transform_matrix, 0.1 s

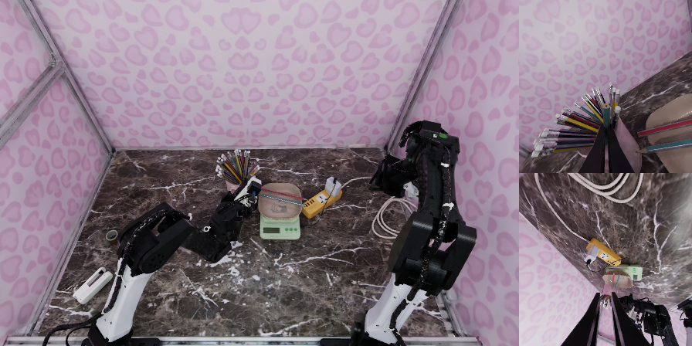R 382 -374 219, 33 32 -89, -93 30 -23, 16. L 459 -7 138, 98 -22 4, -17 -85 -50, 5. Camera -132 -66 886, 64 2 -76, 1 -100 -2
right matrix: -0.191 -0.926 0.325 0.382 -0.901 0.297 0.316 -0.374 -0.390 -0.232 -0.891 0.219; gripper: 0.016
left matrix: -0.143 -0.169 0.975 0.459 -0.483 -0.848 -0.218 -0.007 0.864 -0.503 0.040 0.138; gripper: 0.005

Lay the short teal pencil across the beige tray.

right matrix: -0.192 -0.926 0.324 0.382 -0.901 0.298 0.317 -0.374 -0.390 -0.231 -0.891 0.219; gripper: 0.015
left matrix: -0.131 -0.160 0.978 0.458 -0.491 -0.847 -0.205 -0.006 0.861 -0.507 0.032 0.145; gripper: 0.000
